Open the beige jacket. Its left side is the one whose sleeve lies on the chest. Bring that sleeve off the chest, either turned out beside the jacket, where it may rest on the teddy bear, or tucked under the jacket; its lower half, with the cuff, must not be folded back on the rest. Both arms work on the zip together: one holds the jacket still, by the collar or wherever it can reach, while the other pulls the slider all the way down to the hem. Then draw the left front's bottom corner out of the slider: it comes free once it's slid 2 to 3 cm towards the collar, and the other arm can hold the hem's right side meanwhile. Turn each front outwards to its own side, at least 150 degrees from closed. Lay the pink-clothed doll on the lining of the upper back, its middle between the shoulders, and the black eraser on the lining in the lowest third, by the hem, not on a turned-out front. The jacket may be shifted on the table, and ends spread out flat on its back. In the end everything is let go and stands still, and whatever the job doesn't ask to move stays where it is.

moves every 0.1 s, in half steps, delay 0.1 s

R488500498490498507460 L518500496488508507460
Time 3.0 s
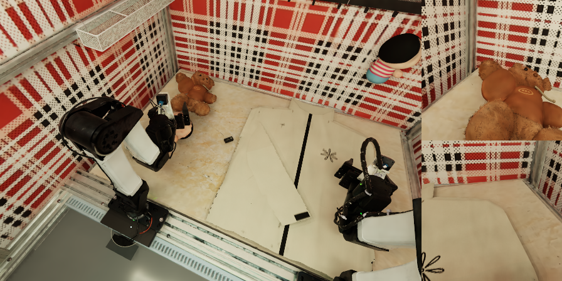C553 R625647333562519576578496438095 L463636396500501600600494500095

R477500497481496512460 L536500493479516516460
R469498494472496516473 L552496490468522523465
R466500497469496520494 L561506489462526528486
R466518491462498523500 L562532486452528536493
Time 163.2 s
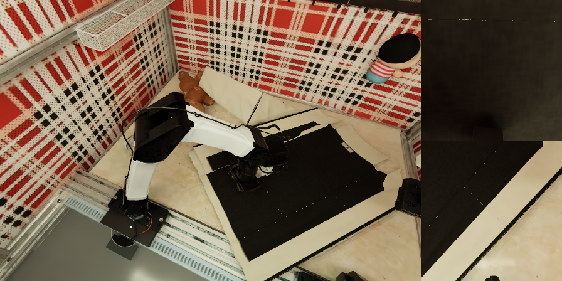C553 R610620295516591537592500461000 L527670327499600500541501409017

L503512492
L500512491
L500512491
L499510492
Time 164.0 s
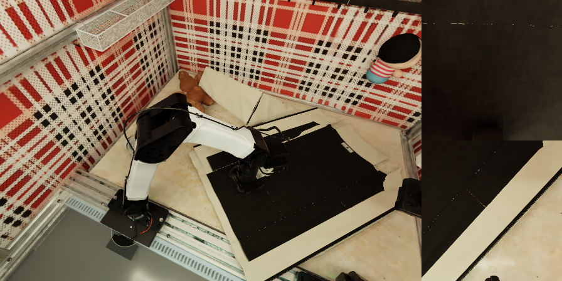C553 R610620295516591538592500461000 L527671327499600501542501409017

L498506495
L498506496
L498506496
L498504496499500503518
L498502496498500501518
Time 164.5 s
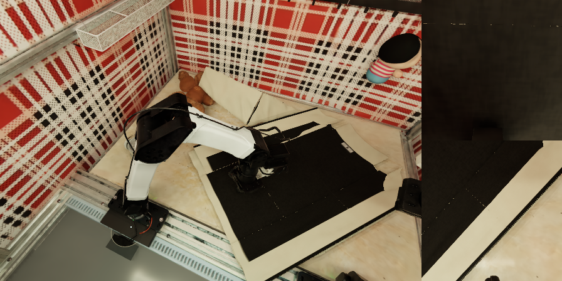C553 R610620295516591538592500461000 L527671327499600501542501409018

L498498496498500501514
L502486504
L503464507
L503448507
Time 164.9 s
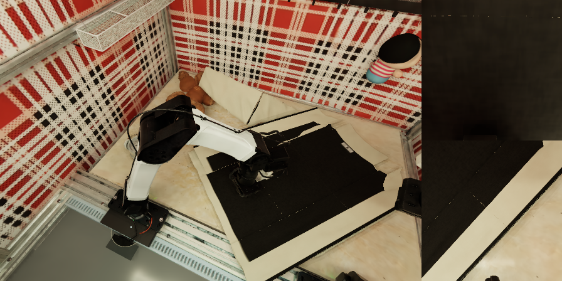C553 R610620295516591538592500461000 L526673325497600500541501409033

L501414517504498494500
L500384524508496492500
L492388552518488481500
L483402575528482470500
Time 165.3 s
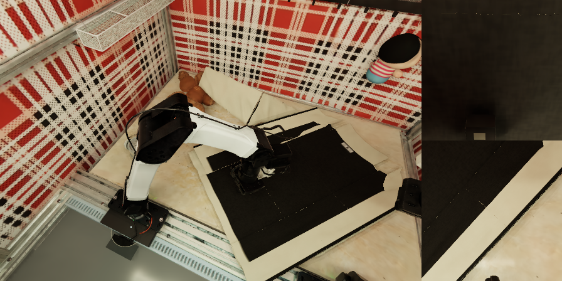C553 R610620295516591538592500461000 L528665326498600500541500409033

L471426598538474466500
L473444612542472466500
L486450617546472460500
L494448621549472457500
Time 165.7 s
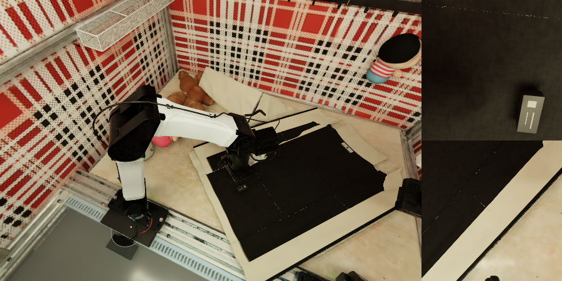C553 R610620295516591538592500461000 L521660335508599511550506414033

L496442622550470454500
L499436623552470453500
L502434626553470451500
L499436627554470453500
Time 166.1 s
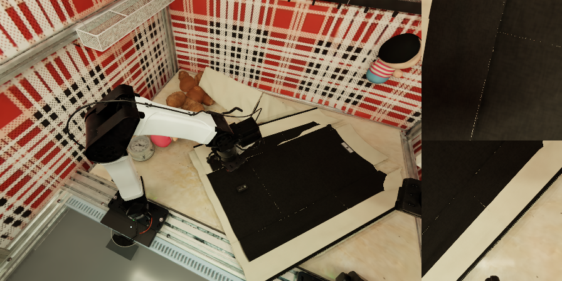C553 R610620295516591538592500461000 L517659350521592532564512424033

L499438627554470453500
L500438629555472452500
L500440629556474454500
L500440631556474454500
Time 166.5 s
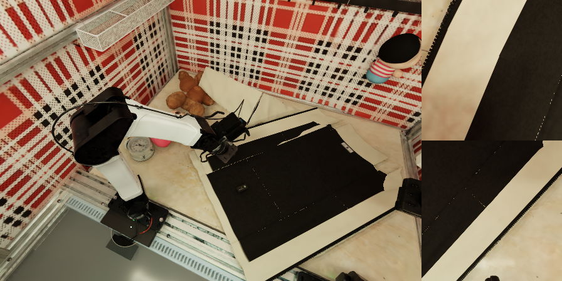C553 R610620295516591538592500461000 L513661364528582550575514436033

L506434613550480459500
L506442613549480461500
L502454615547478462500
L498462601543480468500
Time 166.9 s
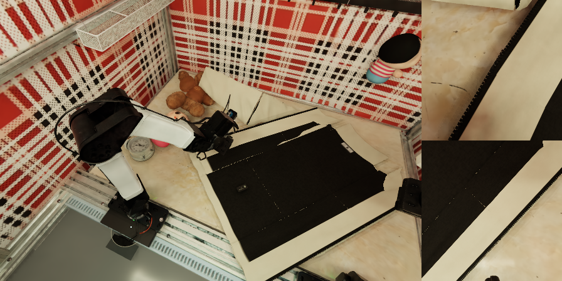C553 R610620295516591538592500461000 L512662377534568565583511445033

L494462601545478467500
L498452601547480467500
L496452600547480467500
L496444580540482472500
